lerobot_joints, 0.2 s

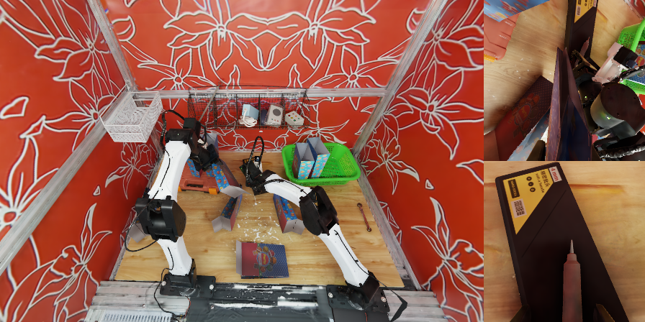R joints 45 144 120 -32 29 35, 487 60 48, 69 -1 -73, -1 -100 -1, 51. L joints -3 103 111 -79 25 -31, 384 222 262, 30 -44 -85, 34 -78 53, 28. Camera -151 72 881, 67 6 -74, 7 -100 -2
{"right_j1.pos": 44.7, "right_j2.pos": 144.0, "right_j3.pos": 120.2, "right_j4.pos": -32.1, "right_j5.pos": 28.7, "right_j6.pos": 35.4, "right_grip.pos": 54, "left_j1.pos": -2.6, "left_j2.pos": 102.6, "left_j3.pos": 111.0, "left_j4.pos": -78.6, "left_j5.pos": 25.1, "left_j6.pos": -31.2, "left_grip.pos": 29}

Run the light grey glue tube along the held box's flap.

{"right_j1.pos": 44.1, "right_j2.pos": 144.2, "right_j3.pos": 118.9, "right_j4.pos": -30.7, "right_j5.pos": 27.9, "right_j6.pos": 34.5, "right_grip.pos": 53, "left_j1.pos": -2.6, "left_j2.pos": 102.6, "left_j3.pos": 111.0, "left_j4.pos": -78.6, "left_j5.pos": 25.1, "left_j6.pos": -31.2, "left_grip.pos": 25}
